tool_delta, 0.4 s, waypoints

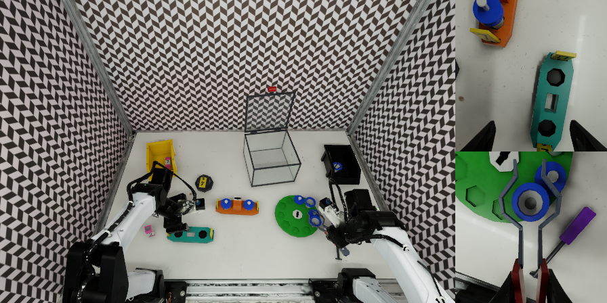R 351 795 278, -9 97 21, 89 -2 45, 28. L -156 791 339, 39 92 10, 12 6 -99, 78. Camera 886, -1 77 63, 100 1 0

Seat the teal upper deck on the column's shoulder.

R507498497502504499501 L494525518489498509500
